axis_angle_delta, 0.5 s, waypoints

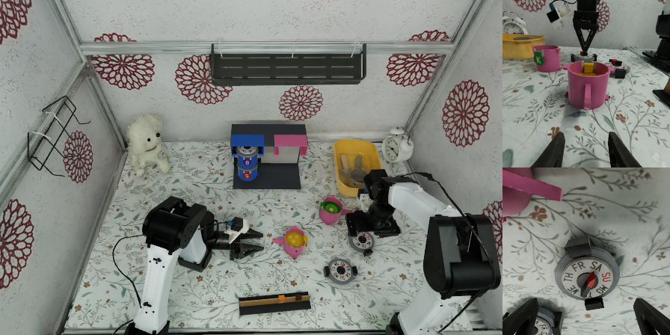R 299 -295 61, 0 0 -100, 0 -100 0, 94. L 294 32 31, -1 -100 -9, -100 1 5, 40. Camera -124 62 897, 64 -1 -77, -2 -100 0

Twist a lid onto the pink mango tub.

right position: -0.1 0.0 0.0; rotation: 0.19 0.85 -0.49 0.2; gripper: 9.5
left position: 0.2 -0.2 1.0; rotation: -0.48 -0.82 -0.31 2.3; gripper: 4.1
